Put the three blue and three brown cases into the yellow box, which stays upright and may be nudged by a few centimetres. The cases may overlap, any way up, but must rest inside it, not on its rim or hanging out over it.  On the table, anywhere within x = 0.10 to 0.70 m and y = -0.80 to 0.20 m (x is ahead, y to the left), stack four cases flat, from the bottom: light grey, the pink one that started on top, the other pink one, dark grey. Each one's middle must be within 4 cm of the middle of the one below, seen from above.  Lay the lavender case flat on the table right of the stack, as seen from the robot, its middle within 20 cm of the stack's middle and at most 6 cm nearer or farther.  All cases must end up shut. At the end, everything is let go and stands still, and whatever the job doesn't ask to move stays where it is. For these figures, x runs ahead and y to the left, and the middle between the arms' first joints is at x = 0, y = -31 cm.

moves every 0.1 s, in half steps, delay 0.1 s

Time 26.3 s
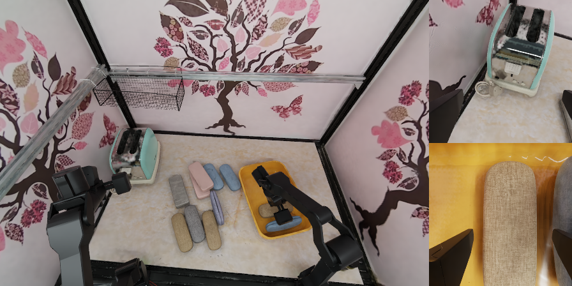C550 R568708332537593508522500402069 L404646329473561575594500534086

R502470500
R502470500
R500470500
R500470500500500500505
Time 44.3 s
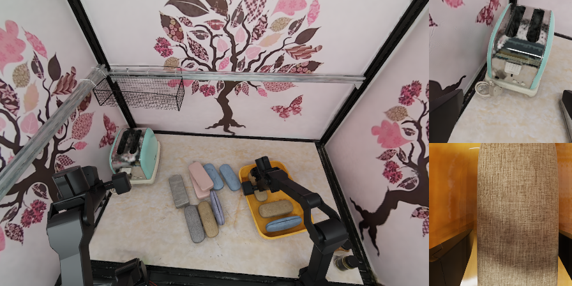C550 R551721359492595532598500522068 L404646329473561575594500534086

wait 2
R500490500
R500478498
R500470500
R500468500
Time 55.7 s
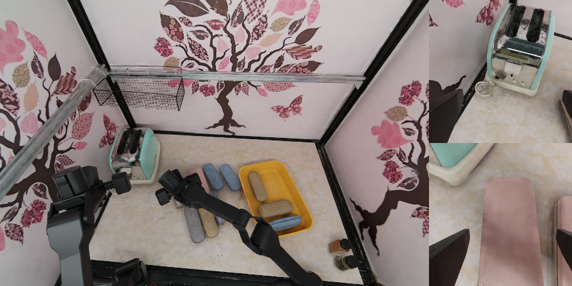C550 R454699352467574559587500549076 L404646329473561575594500534086

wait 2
R519506513496500496500
R569520541485502487500
R632532568472504476500
R676536575462506473500
R685532560458506477500
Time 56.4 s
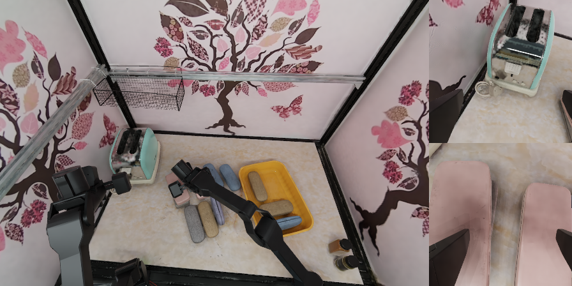C550 R477704363479586546588496547076 L404646329473561575594500534086

R661522536461506487500
R603512514473504494500
R540504503490502499500
R506500498
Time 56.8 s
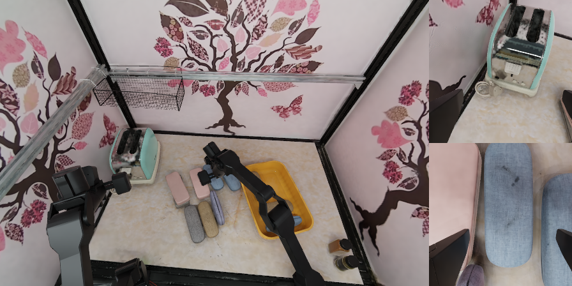C550 R500707368486595529590500544076 L404646329473561575594500534086

hold
hold
hold
hold
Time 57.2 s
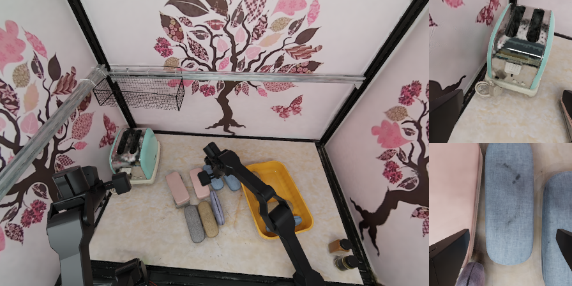C550 R499707367485595529589500545076 L404646329473561575594500534086

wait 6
R498510502
R498522502
R498530500500498500492
R496530500498498500492
R496528500
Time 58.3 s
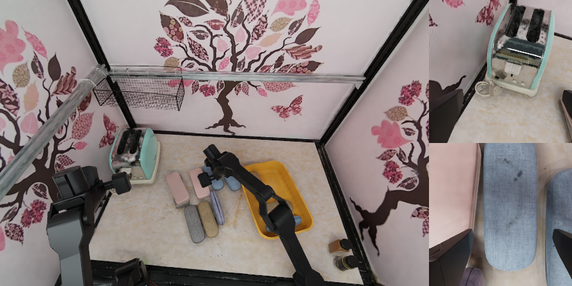C550 R499711367485595529589500545064 L404646329473561575594500534086

R498528502
R498530502
R498530502
R500528500
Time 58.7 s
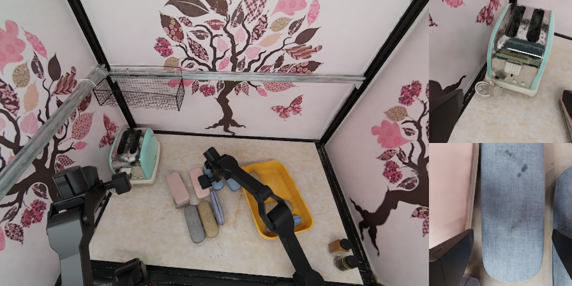C550 R499717367485595528589500545069 L404646329473561575594500534086

R500526500
R500524500
R500518500
R500512500500500500472
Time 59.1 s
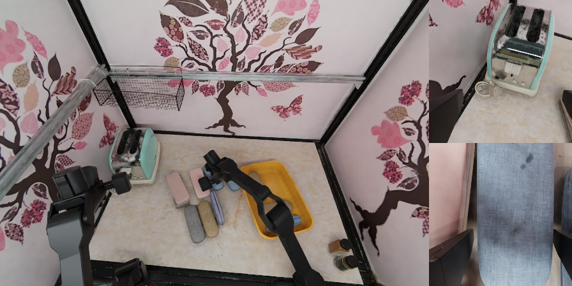C550 R499721367485595528589500545069 L404646329473561575594500534086

R500504500500500500472
R500502500500500500483
R500502500500500500485
R500500500500500500485
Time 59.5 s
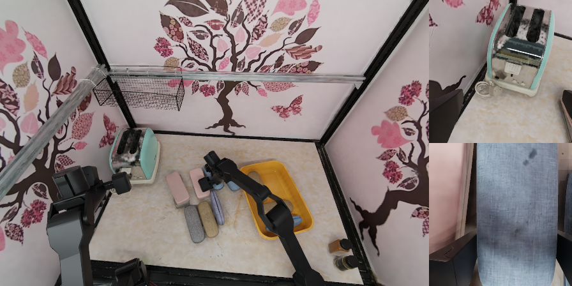C550 R499722367485595529589500545057 L404646329473561575594500534086

R500502500500500500485
R500490500
R500478498
R500468500
R500466500
R500468500
